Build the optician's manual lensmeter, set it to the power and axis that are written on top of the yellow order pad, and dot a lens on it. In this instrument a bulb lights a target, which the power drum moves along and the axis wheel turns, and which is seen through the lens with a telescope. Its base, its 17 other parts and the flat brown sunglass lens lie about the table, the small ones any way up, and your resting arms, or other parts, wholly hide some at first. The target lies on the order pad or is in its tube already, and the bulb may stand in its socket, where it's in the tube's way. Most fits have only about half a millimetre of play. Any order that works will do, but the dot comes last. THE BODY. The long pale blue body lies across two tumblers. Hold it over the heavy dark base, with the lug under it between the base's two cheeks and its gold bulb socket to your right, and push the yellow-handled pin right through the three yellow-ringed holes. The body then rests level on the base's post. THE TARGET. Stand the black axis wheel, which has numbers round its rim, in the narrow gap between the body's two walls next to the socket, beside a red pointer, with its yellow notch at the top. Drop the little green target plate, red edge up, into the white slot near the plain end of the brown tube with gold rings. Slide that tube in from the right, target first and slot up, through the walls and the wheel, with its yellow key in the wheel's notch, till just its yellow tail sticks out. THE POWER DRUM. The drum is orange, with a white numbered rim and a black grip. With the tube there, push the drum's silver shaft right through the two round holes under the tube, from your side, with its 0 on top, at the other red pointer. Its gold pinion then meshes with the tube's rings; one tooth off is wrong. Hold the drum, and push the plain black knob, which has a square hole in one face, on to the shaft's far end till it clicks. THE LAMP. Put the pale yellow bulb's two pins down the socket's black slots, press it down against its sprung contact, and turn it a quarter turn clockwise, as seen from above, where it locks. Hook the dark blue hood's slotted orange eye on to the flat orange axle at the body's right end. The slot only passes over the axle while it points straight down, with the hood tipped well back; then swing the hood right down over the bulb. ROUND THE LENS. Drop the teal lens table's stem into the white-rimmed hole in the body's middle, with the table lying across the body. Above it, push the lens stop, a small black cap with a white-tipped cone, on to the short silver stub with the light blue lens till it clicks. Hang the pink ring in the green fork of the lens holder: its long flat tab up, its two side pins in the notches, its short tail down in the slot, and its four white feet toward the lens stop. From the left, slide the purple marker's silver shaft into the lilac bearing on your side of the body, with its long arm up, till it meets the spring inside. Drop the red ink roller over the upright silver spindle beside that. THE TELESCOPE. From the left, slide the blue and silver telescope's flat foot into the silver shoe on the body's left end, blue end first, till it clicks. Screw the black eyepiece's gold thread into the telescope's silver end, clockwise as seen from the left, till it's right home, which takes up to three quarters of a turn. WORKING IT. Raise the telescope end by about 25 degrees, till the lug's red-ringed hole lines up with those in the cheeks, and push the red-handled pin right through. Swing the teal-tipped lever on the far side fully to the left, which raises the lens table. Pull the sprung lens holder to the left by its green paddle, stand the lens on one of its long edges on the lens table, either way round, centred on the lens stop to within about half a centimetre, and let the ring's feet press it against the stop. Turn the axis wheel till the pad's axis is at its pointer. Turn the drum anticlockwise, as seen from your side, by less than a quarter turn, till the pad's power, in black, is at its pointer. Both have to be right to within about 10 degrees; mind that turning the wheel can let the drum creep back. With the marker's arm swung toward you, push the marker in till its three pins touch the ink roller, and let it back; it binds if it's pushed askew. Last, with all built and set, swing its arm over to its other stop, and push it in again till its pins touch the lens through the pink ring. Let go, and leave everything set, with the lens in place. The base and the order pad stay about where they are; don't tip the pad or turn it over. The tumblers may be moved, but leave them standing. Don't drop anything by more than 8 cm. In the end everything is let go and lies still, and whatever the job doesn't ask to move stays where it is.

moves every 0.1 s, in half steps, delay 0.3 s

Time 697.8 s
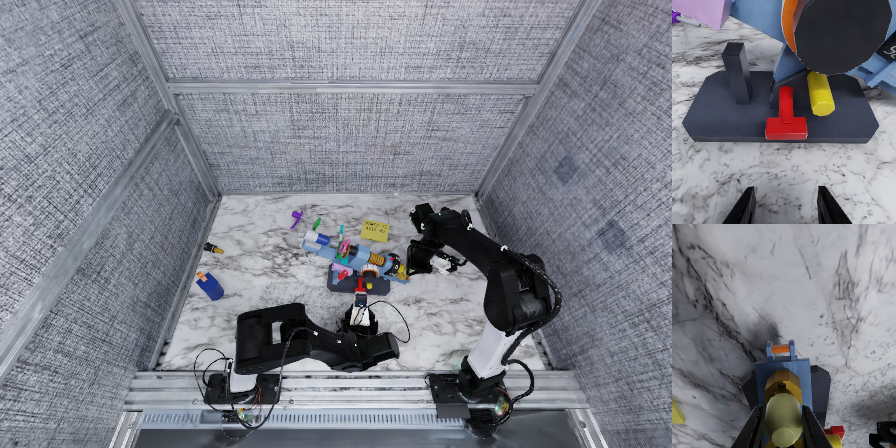C550 R560697365481598500481496402029 L520707340508542590600497492040

R509500505505490494500
R507500504504490493500
R506500501503492495500
R505498503502496496500
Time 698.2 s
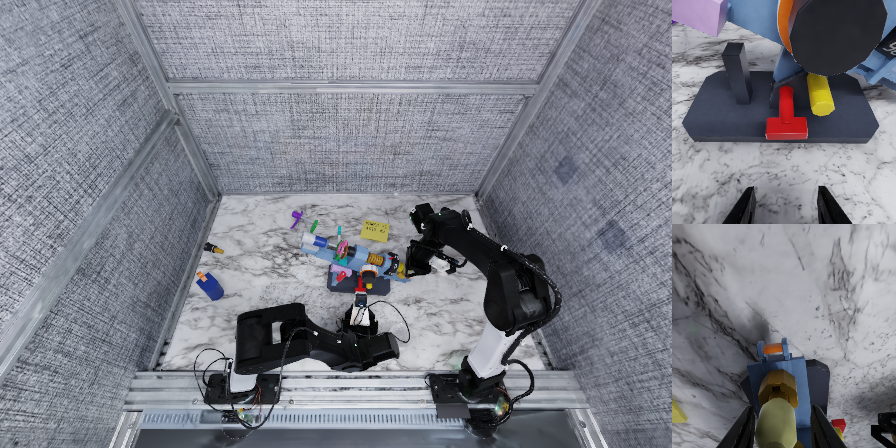C550 R559697364479598499479495402035 L520707340508542590600497492040

R504500502
hold
hold
hold
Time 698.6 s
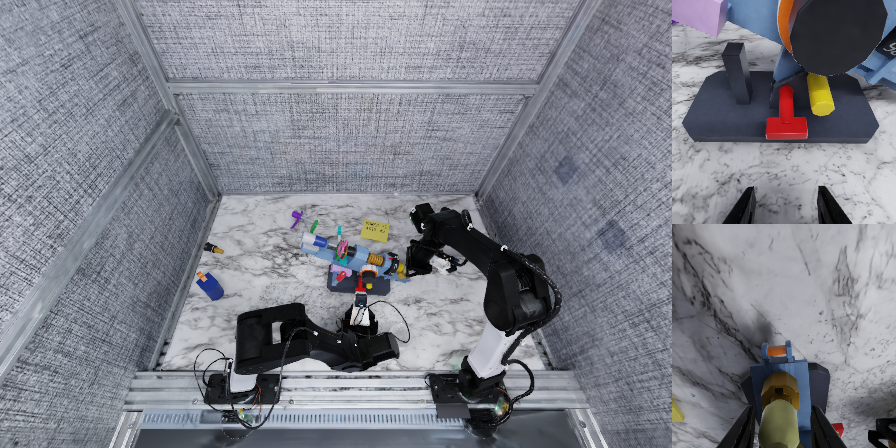C550 R560697365480598500483497402035 L520707340508542590600497492040

hold
R502488501
R504476500501500498500
R504470500
R507470495
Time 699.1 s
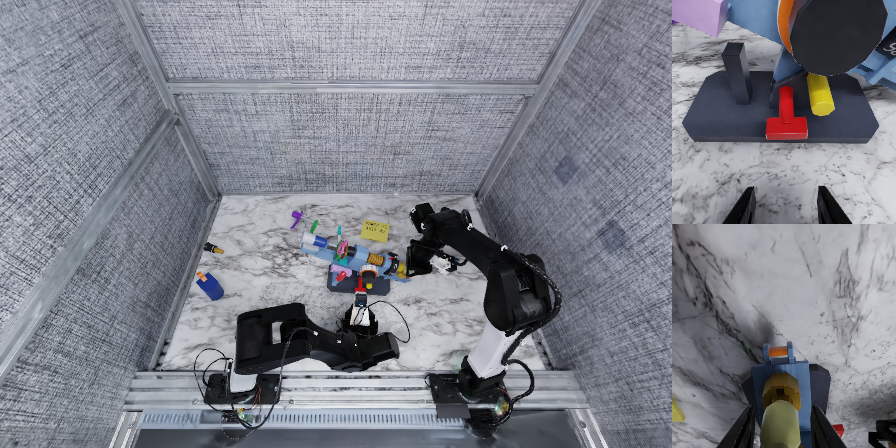C550 R560696365481598500483497401035 L520707340508542590600497492040

R509468491
R512464490
R511450492503482499500
R509438491509466500500
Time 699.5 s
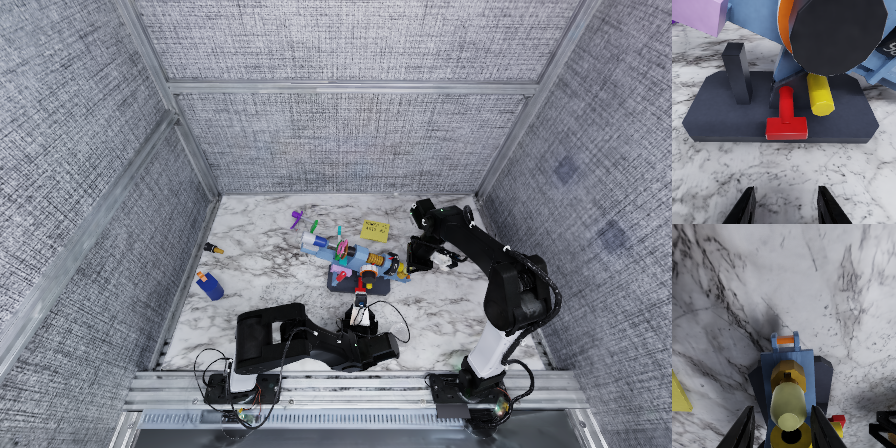C550 R560693366481598501483498401035 L520707340508542590600497492040

R501444489515440501500
R494458486520420501500
R490468484524408501500
R486468488528400503500
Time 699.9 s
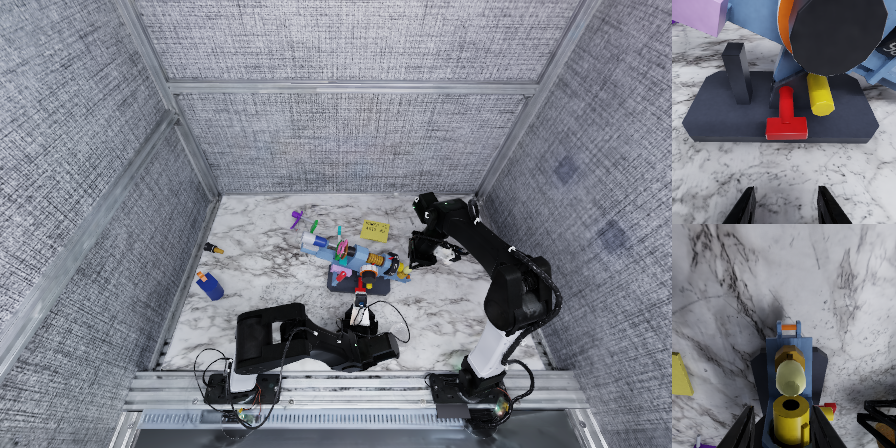C550 R560686367481598502493501400035 L520707340508542590600497492040

R486466493529402504500
R481466493531402505500
R480466494531408505500
R478466495531412505500
